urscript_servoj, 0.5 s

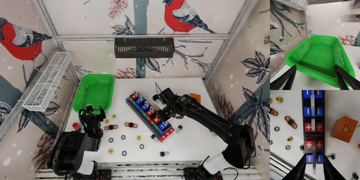R joints 38 89 78 -57 1 1, 289 -93 165, 29 20 -93, 58 -81 1, 36. L joints -5 85 11 69 -24 -1, 354 340 135, 94 32 -11, 32 -95 -2, 90. Camera -111 72 887, 64 -1 -77, -2 -100 0
servoj([0.6610, 1.5587, 1.3698, -0.9975, 0.0182, 0.0104]) # right
rq_move(152) # right
servoj([-0.0803, 1.4849, 0.1855, 1.1984, -0.4105, -0.0231]) # left
rq_move(0) # left

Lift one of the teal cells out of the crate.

servoj([0.6664, 1.5611, 1.3743, -1.0094, 0.0090, 0.0016]) # right
rq_move(154) # right
